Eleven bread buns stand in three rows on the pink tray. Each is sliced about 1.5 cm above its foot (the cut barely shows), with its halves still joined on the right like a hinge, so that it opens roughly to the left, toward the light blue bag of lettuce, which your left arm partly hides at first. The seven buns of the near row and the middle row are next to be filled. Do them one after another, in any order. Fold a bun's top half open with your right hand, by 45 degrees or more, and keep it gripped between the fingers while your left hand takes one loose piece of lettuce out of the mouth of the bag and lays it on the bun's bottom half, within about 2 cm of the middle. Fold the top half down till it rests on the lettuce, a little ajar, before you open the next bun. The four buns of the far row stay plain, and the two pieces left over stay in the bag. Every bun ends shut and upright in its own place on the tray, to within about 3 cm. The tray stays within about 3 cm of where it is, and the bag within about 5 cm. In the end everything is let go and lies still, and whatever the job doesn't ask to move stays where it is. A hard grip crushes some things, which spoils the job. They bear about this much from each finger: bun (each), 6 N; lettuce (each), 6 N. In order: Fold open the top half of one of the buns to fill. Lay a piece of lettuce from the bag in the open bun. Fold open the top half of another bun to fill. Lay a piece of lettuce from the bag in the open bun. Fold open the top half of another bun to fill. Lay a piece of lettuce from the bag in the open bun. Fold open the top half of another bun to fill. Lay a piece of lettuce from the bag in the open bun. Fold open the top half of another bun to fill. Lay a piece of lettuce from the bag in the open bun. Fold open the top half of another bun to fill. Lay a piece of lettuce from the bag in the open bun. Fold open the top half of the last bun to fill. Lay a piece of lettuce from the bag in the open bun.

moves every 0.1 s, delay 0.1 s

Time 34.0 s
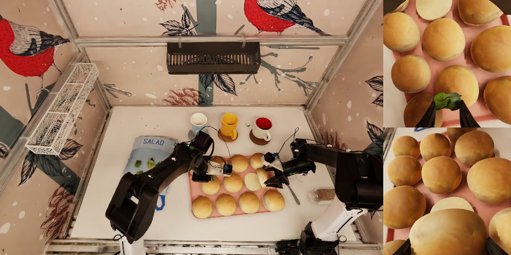C553 R573711343423563494511522597070 L522703342539592507481515403029

L552492505504496488500
L553489507505496487500
L551487510505496487500
L550485511506497486500
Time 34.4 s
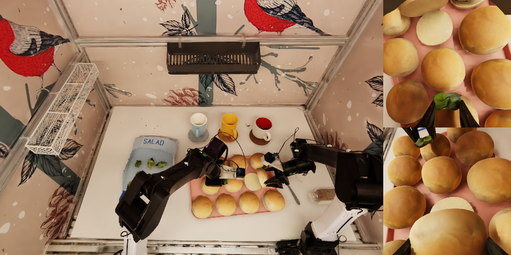C553 R573711343423563494511522597070 L535706340544589507484515402029

L545485511506497486500
L540485511506497486500
L531484511505498489500
L528486512505498489500
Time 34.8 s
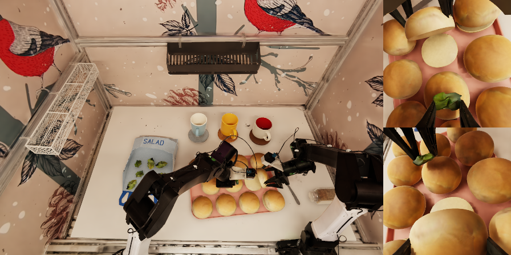C553 R573711343423563494511522597070 L545706340551586510488518402029

L526487512505498489500
L524487511506499489500
L523487510505499489500
L521489509505500490500
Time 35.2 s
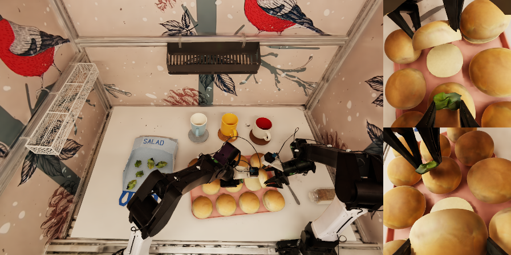C553 R573711343423563494511522597070 L550706341556582512491520402029

L519493507504500491500
L515494506504500492500
L514494505503500494500
L515494505503500495500
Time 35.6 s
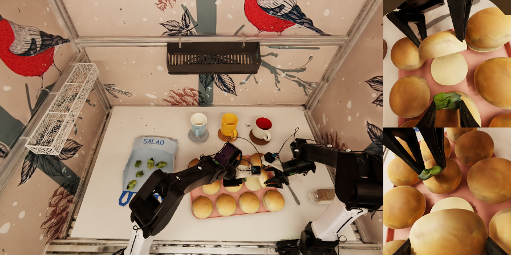C553 R573711343423563494511522597070 L553706342560579514493522403029

L515493505503500495500
L514490505504501495500
L512486507504501495500
L511485508504500495500
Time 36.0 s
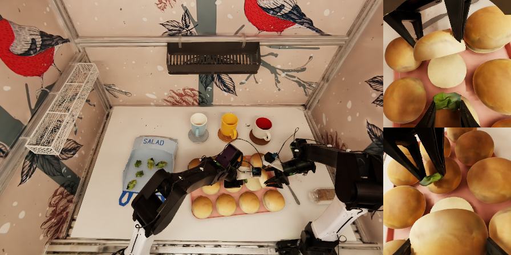C553 R573711343423563494511522597070 L554709342560579513493521402029

L511485508504500495500
L511485508504500495500
L510487507504501496500
L507491504503501497500
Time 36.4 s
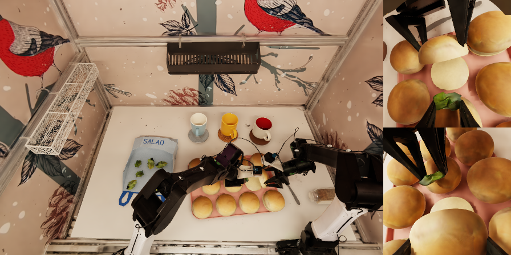C553 R573711343423563494511522597070 L555707343561578514494523403029

L504496501
hold
hold
hold
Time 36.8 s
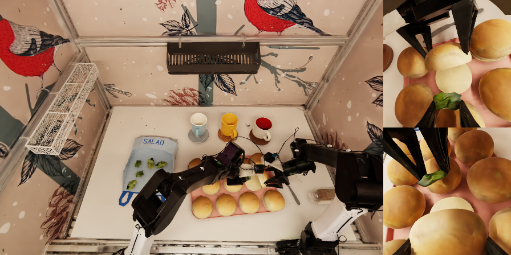C553 R573711343423563494511521597070 L557705344563576515494525403029

hold
L504507501
L510512502501500500500
L514518503
L516520503
L516518505
L516515507
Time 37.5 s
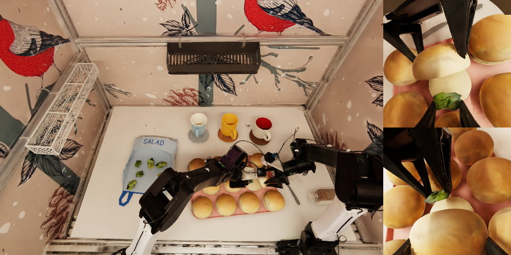C553 R573711343423563495511521597070 L561712343563577513492524403029

L514511508501497500500
L511508508501497500500
L506504507501497500500
L501501506501497500500
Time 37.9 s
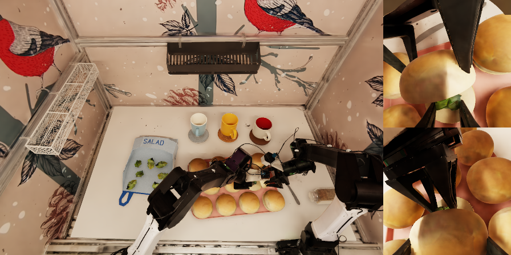C553 R573711343423563495511521597070 L566716343563576513491524403029

L499500506501497501520
L499500505501497501520
L499500505501497501511
L498501505
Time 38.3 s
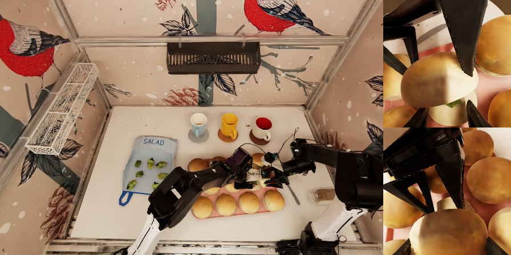C553 R573711343423563495511521597070 L566716344564576513492524403048

L499501504
L499501503
L497499501
L495497499
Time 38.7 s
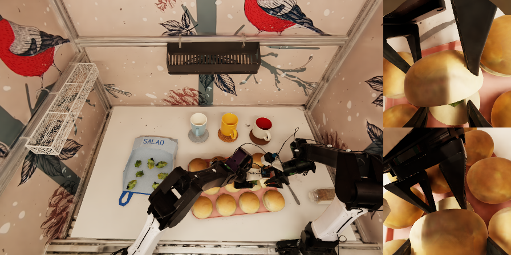C553 R573711343423563495511521597070 L566716345563576515494524403048

R502503500500501496500 L490491497
R504506501499502492500 L484486495499501501500
R504507500499502486500 L475478492498500502500
R503505499499503482500 L469468490498499502500
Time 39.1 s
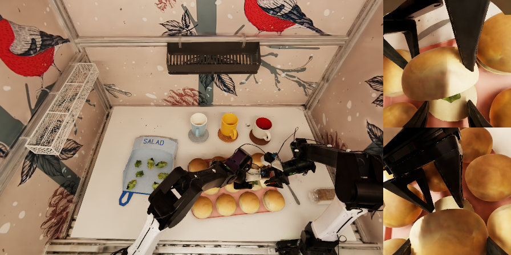C553 R573712343425566495512522597070 L565717344562577515494523403048

R501504498500502477500 L465459493497494501507
R502504498501502474500 L464458494496490502507
R503505498501503473500 L459469493494487504500
R504505498501504472500 L452481492492485506500
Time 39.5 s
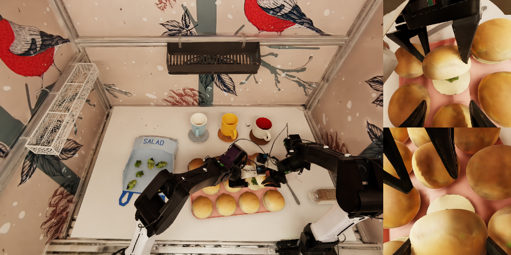C553 R572713343439579495515518597070 L557705343561578517499522402055

R505505499501504472500 L446491493491483507500
R506505500501505471500 L444494494490483507500
R507504500501505472500 L445494494491482507500
R508503500502505472500 L446493494491482507500
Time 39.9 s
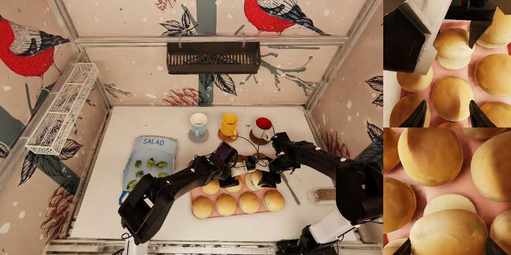C553 R570715342461592495518512598070 L544702342553582520514515402055

R507504500502504472500 L446494493491482507500
R507505500502504473500 L446496492490482507500
R505508501502503475500 L445498491490482507500
R504509501502502478500 L445498490489482507500
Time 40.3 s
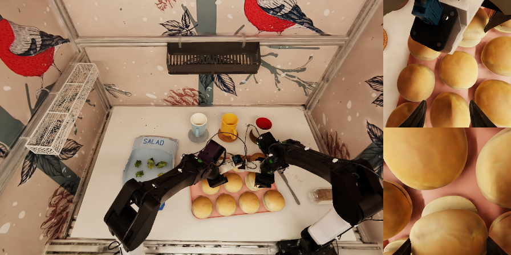C553 R568716342484599497520506598070 L530701343544587523530509405055

R504508501501502483500 L445498489489482507500
R504506500501502488500 L445498489490482508500
R505505500501502492500 L445499487489483508500
R505503500501502494500 L445500486489483508500
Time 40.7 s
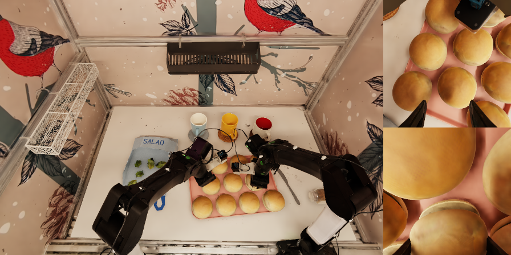C553 R568718342498600498520503598070 L515700343535591523547504412055

R505503500501501495500 L445501486489483508500
R505503500500501495500 L445501485489483508500
R505503500500501496500 L446501484489483507500
R504503500500501496500 L446500483489483507500
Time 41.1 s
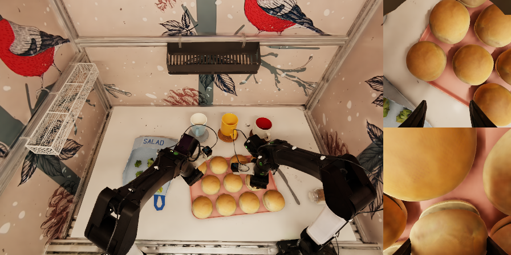C553 R568718342500600498521502598070 L500700344525595520562500422055

R504503500500501496524 L446501482489483507500
R504502500500500496524 L447501482488483507500
R503500500500500498514 L448502481488483508500
R500498500 L449501482488484508500
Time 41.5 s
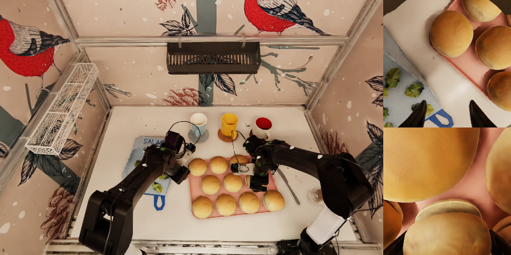C553 R569719342504600498521501598092 L485700344517597517576498434055

R500496497499500500500 L450501482489484507500
R501495495498500499500 L450500484489484507500
R503482493 L452503485489484507500
R504471492497500498500 L453506485489484507500
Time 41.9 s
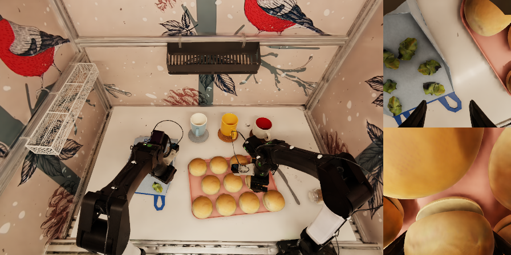C553 R570719341506600496522502598093 L470701342508599510586498449055

R499459497500501500500 L466518486488484507500
R495452502504501501500 L478529486487483507500
R489463487504499501500 L490531486490488505500
R487476471502498500500 L494530487493493503500
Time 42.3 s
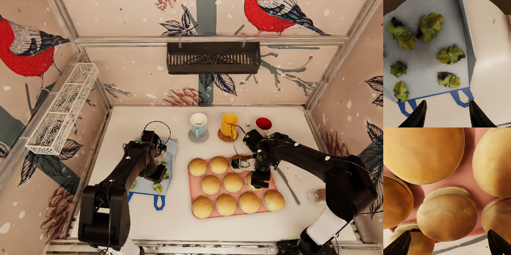C553 R568708342506600498522500598093 L461707342501600502593500464055

R487491460499498498500 L495523487496496502500
R490499459498500497500 L496519490497498501500
R493503464498501497500 L497513490497499501500
R494503470 L497508489497500501500
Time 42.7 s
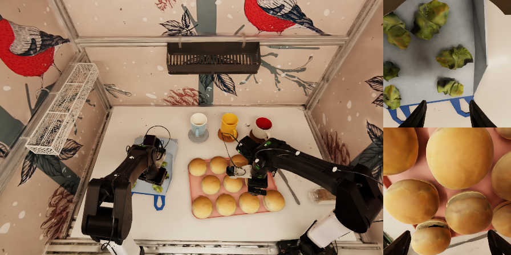C553 R562705332508600499517500599093 L460713341500600501595500468055

R497501481 L497505488496500501500
R498500484501502499500 L496505486496500501500
R498500486 L496504486495500501500
R499500486 L496504485495500501500
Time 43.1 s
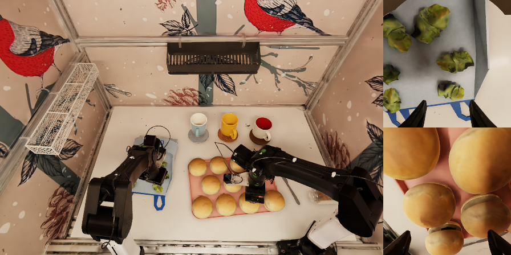C553 R559706326510600498517500599093 L460714342500600502595500469055

R500500487 L497503487496500501500
R501500489501501499500 L498502489496500501500
R500500489 L499499493
R501500491 L499498497
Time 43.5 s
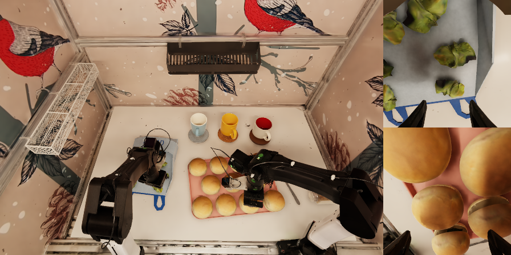C553 R558706323511599499517499599093 L460716339499600498595500469055

R502500491 L500498499
R502500490500500499500 L500498501
R502500490 L500498502
R502500492 L500498502
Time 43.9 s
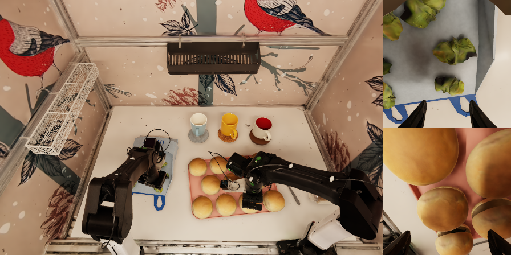C553 R557706321512599499517499599093 L460716338499600497595500469055

R504500495 L500498502
R505500496 L500498502
R505500496 L500498502
R505500496 L500498502
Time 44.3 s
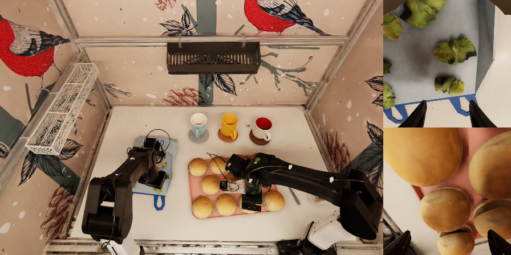C553 R557707320512599499517499599093 L460716338499600497595500469055

R503499497 L500498502
R501498499 L500498502
L500498502
L500498502
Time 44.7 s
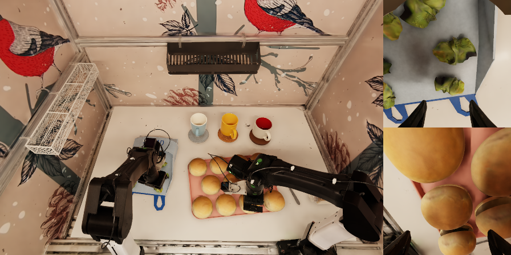C553 R557706319512599499517499599093 L460716338499600497595500469055

L500498502
L500499502
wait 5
R500510500500502500500 L501501499
R500521500500504499500 L501503499
R499529501500506500500 L501505498
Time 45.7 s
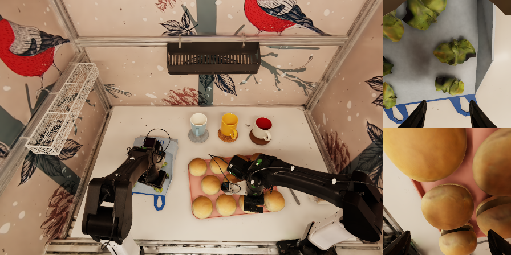C553 R558707319513599499517499598093 L460715339499600497595500469055

R495532504501508501500 L501507498
R493529506501507502500 L501509498
R492525507502506502500 L502511496
R492516507502504502500 L501513495
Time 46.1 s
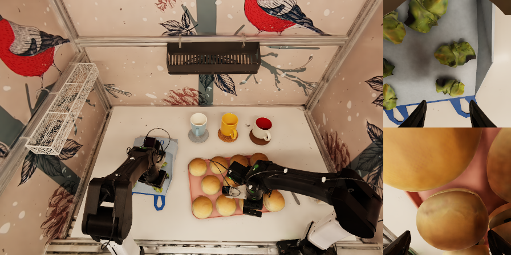C553 R559715317515599497523500597093 L460715339499600499595500469055

R493511506502503502500 L501514494
R494507505 L501514495
R496506504 L501515495
R497506503 L501516494
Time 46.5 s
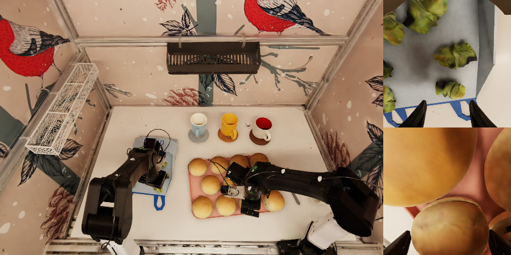C553 R558717318513599498525498597093 L460716339499600500595501469055

R497506503 L501517494
R498505502 L501517493
R499503501 L501517493
R499501501500500500476 L501518493497500500500
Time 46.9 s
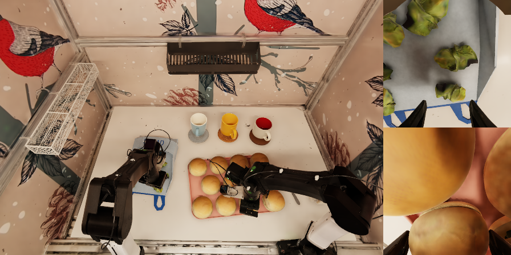C553 R558719319513599499525498597093 L460717340499600501595501469055

R500500500499500500476 L501518492496500500500
R500500500499500500486 L501518492496500500500
L501518492496500500500
R501497500 L501517492496500500500
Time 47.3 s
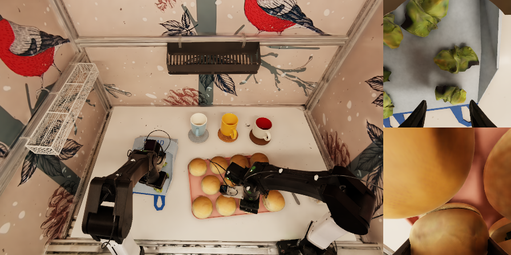C553 R557719319512599499525498597070 L460718340499600501595501469055

R501496500 L501517492496500500500
R497492500499499503500 L501516492496500500500
R494489500499498507500 L501516491496500500500
R493486500499497513500 L501517491495500500500
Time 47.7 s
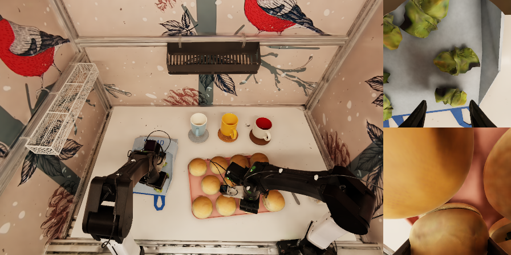C553 R557719319512599498526499597070 L460719340499600502595501469055

R492483500499496518500 L501517491495500500500
R494482499500496523500 L501517491496500500500
R494484499501496526500 L501516492496500500500
R494486498501495527500 L501515492496500500500
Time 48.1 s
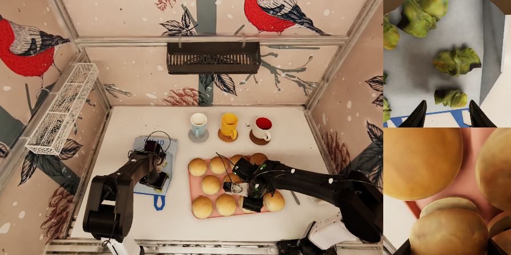C553 R558716319498600497527504596070 L460720340499600501595501469055

R492486499501494528500 L501514492496500500500
R490485500502494530500 L501514492496500500500
R490485501502494530500 L501514492496500500500
R490484500503493531500 L501512492496500500481
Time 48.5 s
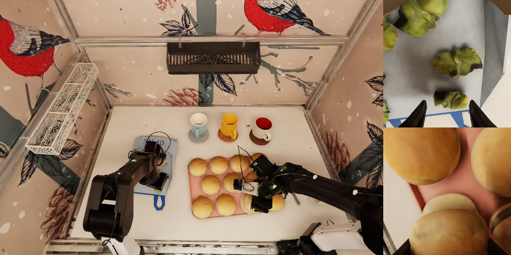C553 R561714318475597496526511596070 L460721340499600501595501469055

R489483501504493531500 L501507495498500500481
R489483501505492532500 L501502499500500500490
R490482502506492532500
R491484502507493531500
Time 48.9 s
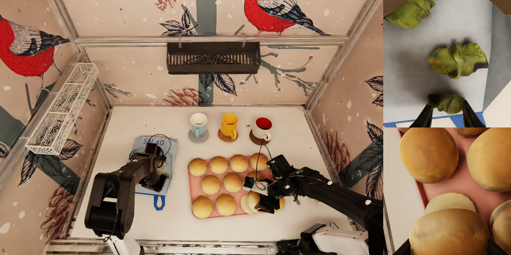C553 R562713318452588496524518595070 L459724338499600498595500469037

R492485502507494531500
R494488502507495528500 L500498499
R495490503506496525500 L500495499
R494492502505496519500 L500483499500501500500
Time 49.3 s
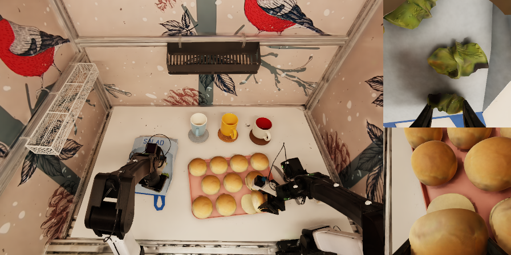C553 R564713318433574497521523595070 L459724338499600498595500469037

R494494502505496515500 L500471499501502499500
R494494501505496510500 L501458499503507498500
R494494500504497508500 L503446503507512496500
R495494500504497506500 L515448501509517494500
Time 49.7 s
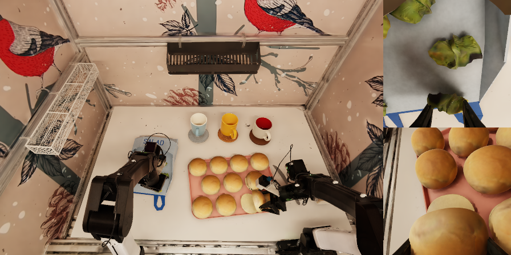C553 R564713319426567498518524595070 L459718337499600499594500467037

R495493500503498505500 L526455495508519493500
R495494500503498505500 L536467490507520493500
R495494500503498504500 L543473489507521492500
R496494500502498504500 L545479489508520492500
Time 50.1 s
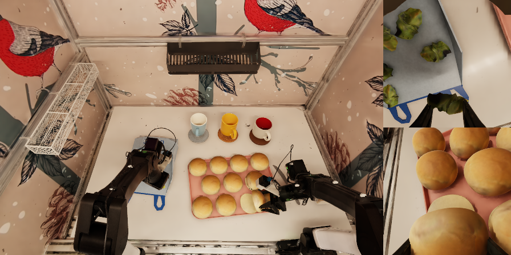C553 R564712319425566498517523596070 L467707337505600507588499452037

R497495500502499503500 L544483487508519492500
R498496500 L544487488508519492500
R499497500 L545487491510519492500
R499498500 L546488493511518491500
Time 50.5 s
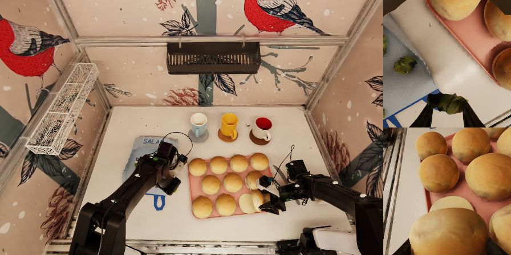C553 R563712319423564498515522596070 L480704332512599510576497436037

L547488494511518491500
L547488495511518490500
L548488496512518490500
L548488495512518490500
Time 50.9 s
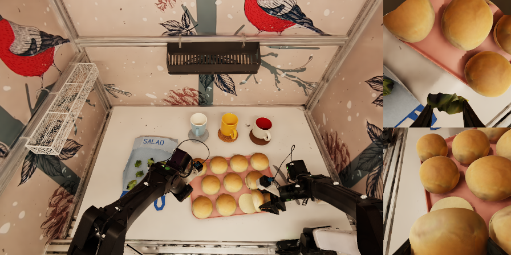C553 R563711319423563498515521597070 L494704327520597514563498423037

L549487495512519490500
L549486497512519489500
L549487497512519489500
L549490496511519489500
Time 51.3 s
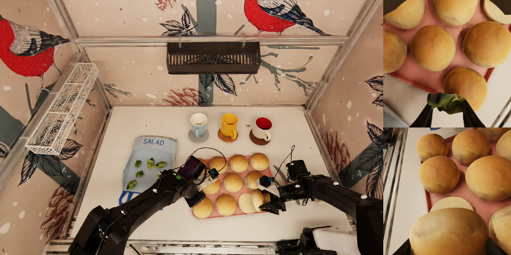C553 R563711319423563498515521597070 L508704324530594517548501412037

L550492495511519490500
L551494495510519490500
L551494495510519490500
L548493497511519490500
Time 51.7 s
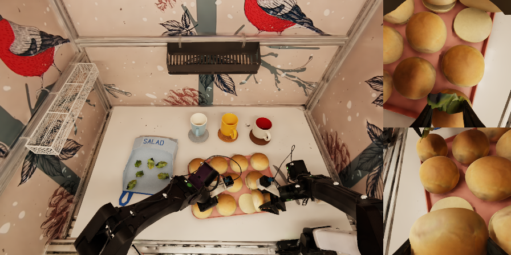C553 R563711319423563499515521597070 L521704321539590518532505405037

L547491499511519489500
L544489501512520489500
L541488502512520488500
L532486504510515490500
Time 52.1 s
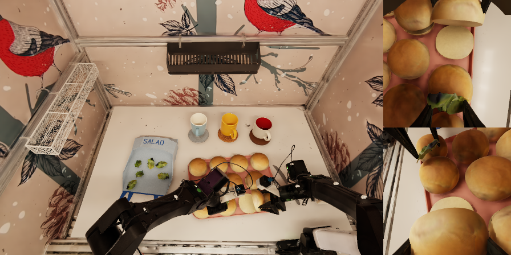C553 R563711319423563499515521597070 L532706318547587516516510402037

L530486505510515489500
L528487505509516490500
L525489504509515491500
L523489504508515491500
